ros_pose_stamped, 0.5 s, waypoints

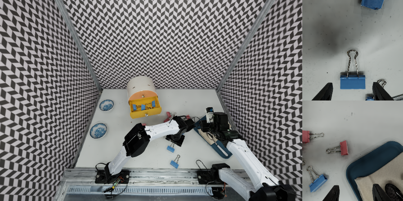R 295 -276 152, 70 7 -71, 10 -99 0, 46. L 198 -79 61, 0 0 -100, -49 -87 0, 54. Camera -103 64 880, 63 1 -78, 1 -100 -1
right_pose: {position: {x: 0.2950, y: -0.2759, z: 0.1524}, orientation: {x: -0.923, y: -0.047, z: -0.381, w: 0.020}}
right_gripper: {position: 0.0462}
left_pose: {position: {x: 0.1978, y: -0.0786, z: 0.0610}, orientation: {x: 0.968, y: -0.251, z: 0.000, w: 0.002}}
left_gripper: {position: 0.0535}

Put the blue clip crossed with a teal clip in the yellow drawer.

right_pose: {position: {x: 0.2949, y: -0.2759, z: 0.1524}, orientation: {x: -0.923, y: -0.047, z: -0.381, w: 0.020}}
right_gripper: {position: 0.0463}
left_pose: {position: {x: 0.1915, y: -0.0743, z: 0.0105}, orientation: {x: 0.967, y: -0.255, z: -0.002, w: -0.006}}
left_gripper: {position: 0.0439}
